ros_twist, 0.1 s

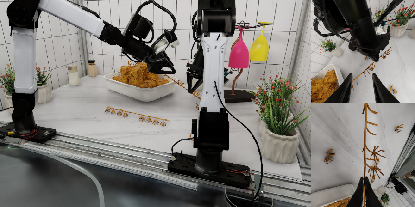R 314 -190 111, -29 25 -92, -93 17 34, 3. L 306 -114 189, 54 -67 -52, -84 -44 -31, 41. Camera -503 -342 385, 87 31 -37, 34 -94 -1

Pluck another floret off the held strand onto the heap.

right_twist: {linear: {x: 0.000, y: 0.000, z: 0.000}, angular: {x: 0.00, y: 0.00, z: 0.00}}
right_gripper: {position: 0.000}
left_twist: {linear: {x: -0.043, y: -0.048, z: -0.024}, angular: {x: 0.02, y: 0.00, z: -0.14}}
left_gripper: {position: 0.041}
